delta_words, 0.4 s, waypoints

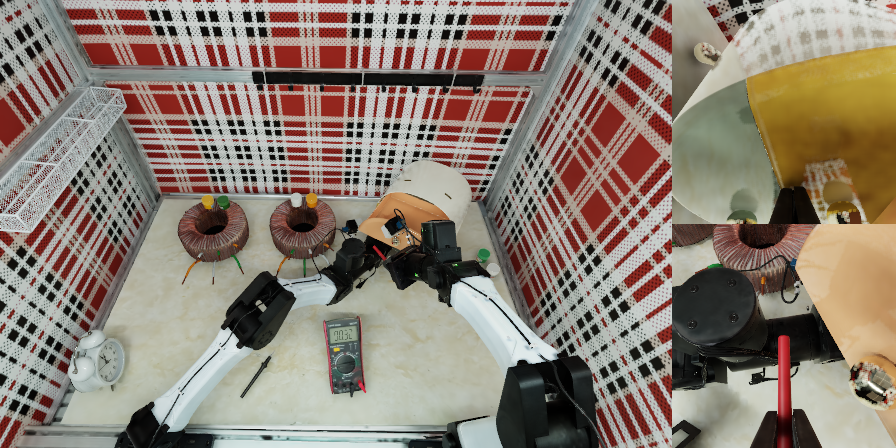R 134 699 486, -46 68 58, 81 4 59, 8. L 172 782 639, 73 0 69, 10 -99 -11, 0. Camera 887, 1 76 66, 100 -1 0

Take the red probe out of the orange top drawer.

R left 7 up 32 away 9 tipaway 7 ccw 1 tipleft 2 close 8 L right 0 tipaway 0
